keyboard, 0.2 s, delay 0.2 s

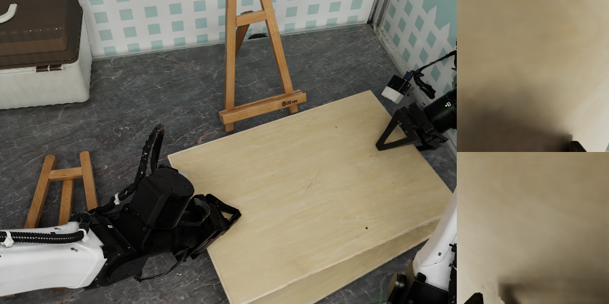R 315 659 497, -68 72 -13, 66 68 32, 69. L -5 660 333, 64 63 44, 60 -77 22, 49. Camera 728, 0 81 59, 100 0 0

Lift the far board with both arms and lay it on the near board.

R> a1 z19 L> d1 s1 x5
